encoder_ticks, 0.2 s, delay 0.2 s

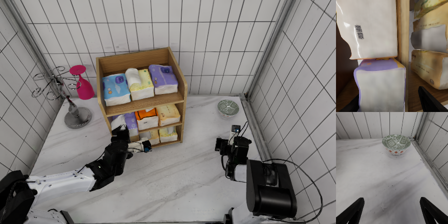R joints -10 88 22 40 -1 -1, 376 -362 78, 88 -12 -46, -13 -99 0, 93. L joints -46 81 36 24 -44 75, 346 111 185, 96 -2 -27, -27 -1 -96, 83. Camera -123 -68 882, 64 0 -76, -1 -100 -1
1938,3055,2295,2506,2034,2033,93,1530,2970,2454,2326,1552,2896,83

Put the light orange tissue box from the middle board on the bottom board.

1970,2967,2242,2529,1976,1808,93,1472,2991,2368,2527,1483,2969,55
